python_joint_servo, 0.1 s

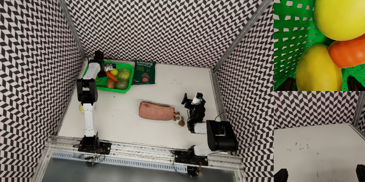R joints 2 89 15 66 7 3, 380 -310 117, 98 -9 -17, -9 -100 -2, 93. L joints 6 136 117 -43 -5 76, 570 377 56, 45 13 -88, -82 -33 -46, 75. Camera -129 42 978, 51 3 -86, 10 -99 2
right.servo_j([0.039, 1.553, 0.260, 1.146, 0.116, 0.046])
right.gripper.move(0.093)
left.servo_j([0.098, 2.366, 2.034, -0.745, -0.085, 1.318])
left.gripper.move(0.075)

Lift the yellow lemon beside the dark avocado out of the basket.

left.servo_j([0.105, 2.407, 2.062, -0.724, -0.080, 1.315])
left.gripper.move(0.074)
